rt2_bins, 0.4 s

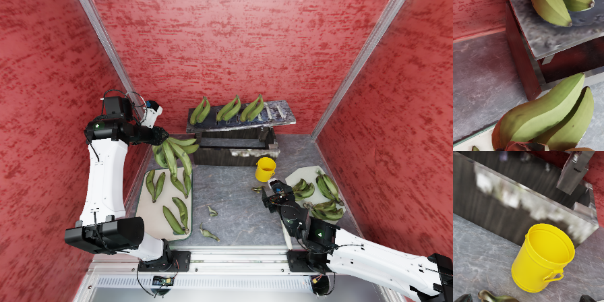R 241 -134 209, 94 18 -27, 27 -90 33, 65. L 393 310 355, 67 -29 -69, -34 -94 7, 25. Camera -51 59 797, 63 -1 -77, 0 -100 1

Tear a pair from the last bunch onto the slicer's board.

0 126 142 136 153 128 142 71 124 92 136 120 128 123 214
